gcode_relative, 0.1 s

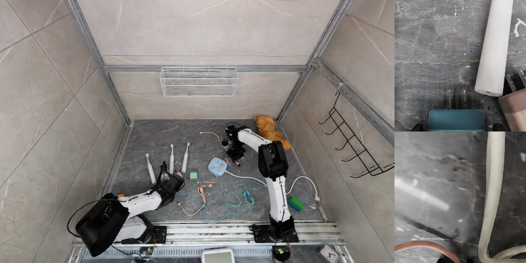R 390 -179 14, -11 -8 -99, 54 -84 0, 17. L 252 224 27, 69 19 -70, 26 -96 0, 54. Camera -121 67 886, 65 -1 -76, -1 -100 1

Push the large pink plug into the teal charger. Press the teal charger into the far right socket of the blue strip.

T1 G91 G1 X0.0 Y0.0 Z0.0 A0.0 B0.0 C0.0 S0.0
T2 G91 G1 X0.0 Y0.0 Z0.0 A0.0 B0.0 C0.0 S11.8
